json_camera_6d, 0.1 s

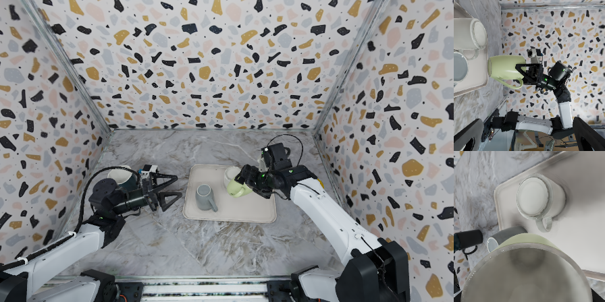R 69 117 716, -50 22 84, 79 51 34, 81. L -163 116 637, 93 -26 25, 2 -67 -75, 94. Camera 792, 2 -64 -77
{"right": {"position": [0.069, 0.117, 0.716], "rotation": [0.348, -0.832, 0.432, 0.792, 0.508, 0.339], "gripper": 0.081}, "left": {"position": [-0.163, 0.116, 0.637], "rotation": [-0.363, -0.699, 0.616, 0.019, -0.667, -0.745], "gripper": 0.094}}

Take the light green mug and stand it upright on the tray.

{"right": {"position": [0.094, 0.137, 0.728], "rotation": [0.238, -0.883, 0.404, 0.916, 0.343, 0.210], "gripper": 0.040}, "left": {"position": [-0.163, 0.116, 0.637], "rotation": [-0.362, -0.705, 0.610, 0.019, -0.659, -0.752], "gripper": 0.095}}
